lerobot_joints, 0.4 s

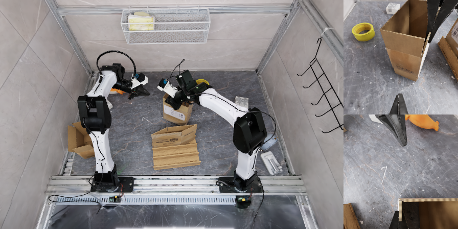R joints 36 109 91 -33 -20 -20, 373 43 177, 27 63 -73, 90 -44 -5, 2. L joints -2 126 110 -75 59 89, 428 150 169, -2 -86 -51, -100 2 2, 0. Camera -150 13 922, 51 1 -86, 0 -100 -1
{"right_j1.pos": 36.4, "right_j2.pos": 109.2, "right_j3.pos": 91.3, "right_j4.pos": -33.0, "right_j5.pos": -20.5, "right_j6.pos": -19.6, "right_grip.pos": 2, "left_j1.pos": -1.8, "left_j2.pos": 126.1, "left_j3.pos": 110.5, "left_j4.pos": -74.7, "left_j5.pos": 59.5, "left_j6.pos": 89.4, "left_grip.pos": 0}

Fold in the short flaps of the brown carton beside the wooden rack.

{"right_j1.pos": 37.3, "right_j2.pos": 108.4, "right_j3.pos": 89.7, "right_j4.pos": -31.4, "right_j5.pos": -19.1, "right_j6.pos": -19.7, "right_grip.pos": 0, "left_j1.pos": -1.8, "left_j2.pos": 125.9, "left_j3.pos": 110.2, "left_j4.pos": -74.0, "left_j5.pos": 59.7, "left_j6.pos": 89.0, "left_grip.pos": 0}
